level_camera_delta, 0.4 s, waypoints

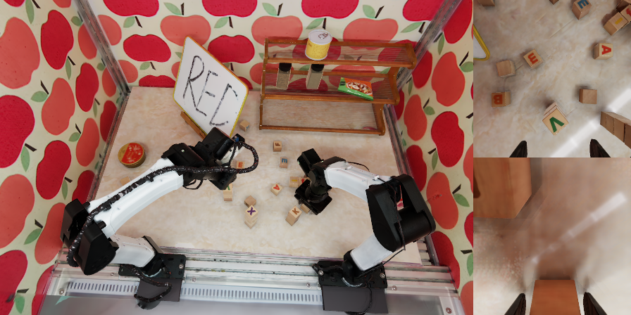R 229 937 352, -7 100 -7, 71 0 -71, 48. L -40 767 396, 31 89 34, 74 0 -68, 48. Camera 955, -1 86 51, 100 1 0

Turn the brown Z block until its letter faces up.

R500500500500500500468 L500500500500500500499
